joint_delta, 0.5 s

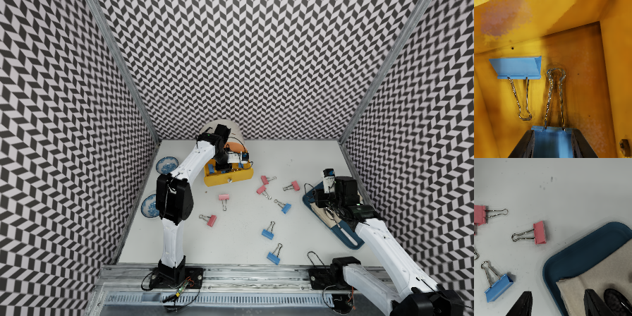R joints 6 55 39 -28 0 0, 295 -276 152, 70 7 -71, 10 -99 0, 46. L joints -21 119 112 -65 10 68, 434 114 147, 22 -27 -94, -98 -3 -22, 31. Camera -103 64 880, 63 1 -78, 1 -100 -1

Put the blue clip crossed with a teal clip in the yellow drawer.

R500500500500500500501 L478488679306484432505
